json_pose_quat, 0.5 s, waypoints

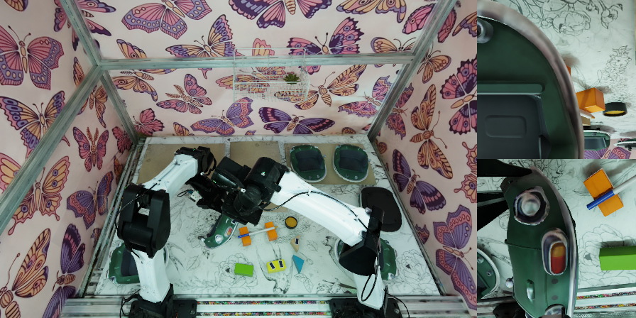R 206 79 225, 9 26 -96, -36 -89 -28, 11. L 288 119 120, -28 -53 -80, 90 -44 -2, 20. Camera -116 61 883, 63 1 -77, -1 -100 -2
{"right": {"position": [0.206, 0.079, 0.225], "rotation": [0.137, -0.973, 0.187, -0.022], "gripper": 0.011}, "left": {"position": [0.288, 0.119, 0.120], "rotation": [0.159, 0.805, 0.503, -0.271], "gripper": 0.020}}

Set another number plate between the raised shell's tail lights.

{"right": {"position": [0.205, 0.081, 0.223], "rotation": [0.139, -0.972, 0.187, -0.023], "gripper": 0.000}, "left": {"rotation": [0.158, 0.805, 0.503, -0.272], "gripper": 0.000}}
